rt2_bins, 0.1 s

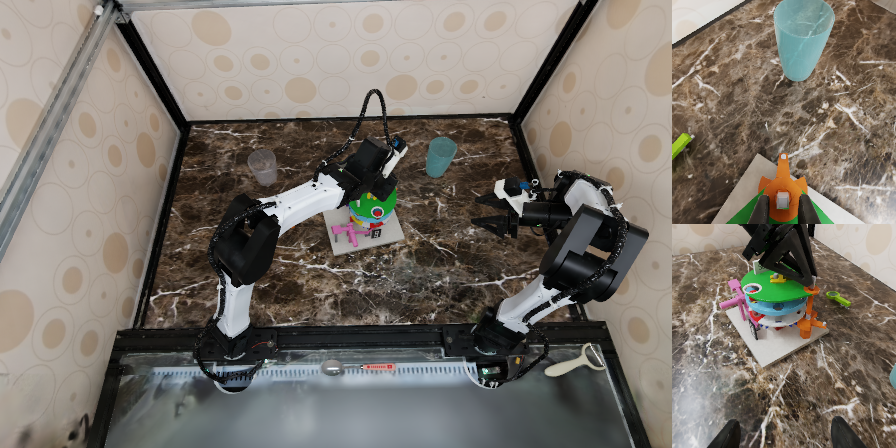R 274 -294 179, 33 87 -38, 94 -35 0, 58. L 392 -89 155, 52 -53 -67, -72 -69 -1, 18. Camera -150 43 923, 47 1 -88, -2 -100 -2

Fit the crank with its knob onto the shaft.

0 128 128 128 128 128 128 95 129 127 130 127 127 128 206
